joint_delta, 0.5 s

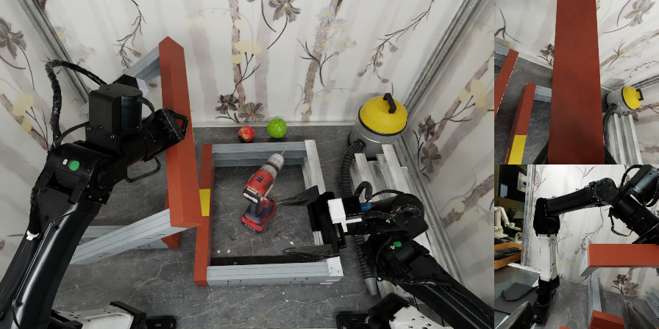R joints 30 51 35 38 -66 7, 129 -52 380, -14 98 15, 97 10 21, 79. L joints -22 77 98 -51 2 -42, 349 160 416, 79 -35 -50, 1 -82 58, 32. Camera -81 20 876, 57 -1 -82, -2 -100 -1

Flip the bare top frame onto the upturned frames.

R500500500494500500501 L573617412585411714468
